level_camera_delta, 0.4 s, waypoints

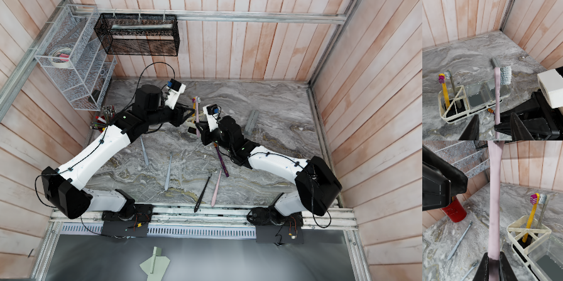R -50 742 499, -69 28 67, 72 28 63, 12. L -85 666 513, 71 47 53, 69 -28 -67, 34. Camera 961, 0 87 50, 100 0 0

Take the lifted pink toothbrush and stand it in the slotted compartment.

R500500500500500500488 L525514521501499499501
